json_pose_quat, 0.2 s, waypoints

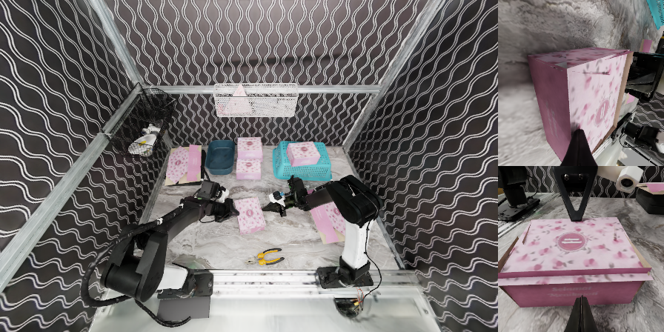R 281 -22 45, -14 96 -26, 99 14 -2, 0. L 254 110 80, 12 -69 -71, 13 -70 70, 0. Camera -60 72 799, 63 -3 -78, -5 -100 0
{"right": {"position": [0.281, -0.022, 0.045], "rotation": [0.465, -0.523, -0.595, -0.394], "gripper": 0.000}, "left": {"position": [0.254, 0.110, 0.080], "rotation": [0.377, 0.922, 0.081, 0.032], "gripper": 0.000}}

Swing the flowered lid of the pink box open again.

{"right": {"position": [0.273, -0.012, 0.045], "rotation": [0.482, -0.508, -0.590, -0.403]}}
